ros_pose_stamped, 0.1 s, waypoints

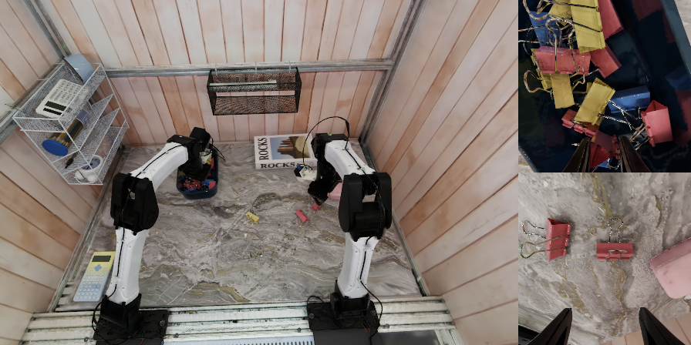R 361 -308 99, -8 -11 -99, 76 -65 1, 62. L 493 159 71, 26 9 -96, -36 -91 -19, 24. Camera -142 -72 857, 64 -1 -77, -4 -100 -2
right_pose: {position: {x: 0.3615, y: -0.3079, z: 0.0992}, orientation: {x: 0.905, y: 0.420, z: -0.057, w: 0.032}}
right_gripper: {position: 0.0622}
left_pose: {position: {x: 0.4935, y: 0.1591, z: 0.0707}, orientation: {x: -0.970, y: 0.196, z: -0.121, w: 0.072}}
left_gripper: {position: 0.0244}

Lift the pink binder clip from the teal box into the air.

right_pose: {position: {x: 0.3433, y: -0.3060, z: 0.1364}, orientation: {x: 0.905, y: 0.420, z: -0.060, w: 0.031}}
right_gripper: {position: 0.0621}
left_pose: {position: {x: 0.4897, y: 0.1736, z: 0.1267}, orientation: {x: -0.967, y: 0.203, z: -0.130, w: 0.079}}
left_gripper: {position: 0.0129}
